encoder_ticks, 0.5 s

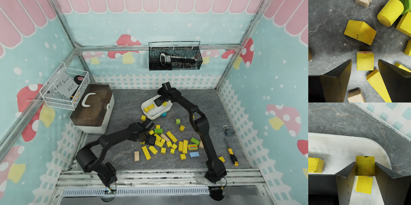R joints -22 143 124 -33 1 -12, 571 -38 69, 57 25 -79, 56 -82 14, 24. L joints 11 89 51 -42 -6 -28, 219 119 45, 20 -5 -98, -26 -97 -1, 42. Camera -124 53 887, 62 -2 -78, -2 -100 1
1798,3675,3463,1671,2061,1908,24,2176,3056,2631,1567,1978,1724,42

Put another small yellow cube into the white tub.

1800,3681,3437,1703,2067,1912,37,2175,3066,2614,1594,1979,1723,18
